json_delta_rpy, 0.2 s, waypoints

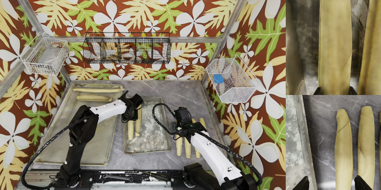R 246 -261 121, 47 -4 -88, -10 -100 0, 54. L 359 24 34, 23 0 -97, 5 -100 1, 34. Camera -118 -57 881, 63 0 -78, 0 -100 0

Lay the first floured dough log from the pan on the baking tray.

{"right": {"position": {"x": 0.0, "y": 0.1, "z": 0.0}, "rotation": {"roll": 0.1, "pitch": 0.0, "yaw": 0.0}, "grip": 0.56}, "left": {"position": {"x": 4.6, "y": 2.5, "z": 76.0}, "rotation": {"roll": -1.3, "pitch": -2.1, "yaw": 1.6}, "grip": 0.00}}
